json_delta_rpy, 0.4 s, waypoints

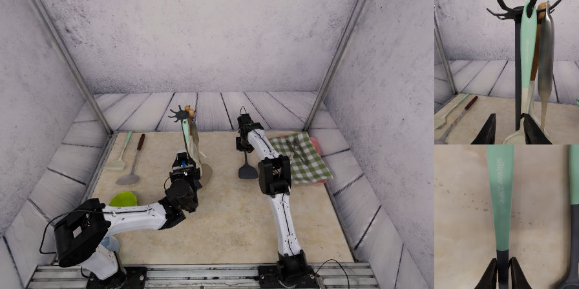R 578 -206 51, 40 -5 -92, -1 -100 6, 11. L 337 69 285, 98 20 10, 20 -98 -2, 29. Camera -148 -54 891, 67 0 -74, -1 -100 0

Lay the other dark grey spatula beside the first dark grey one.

{"right": {"position": {"x": -3.3, "y": -1.2, "z": -21.5}, "rotation": {"roll": 1.6, "pitch": 2.0, "yaw": 0.1}, "grip": 0.07}, "left": {"position": {"x": 0.7, "y": -23.5, "z": 5.2}, "rotation": {"roll": 0.1, "pitch": -1.1, "yaw": 1.0}, "grip": 0.31}}
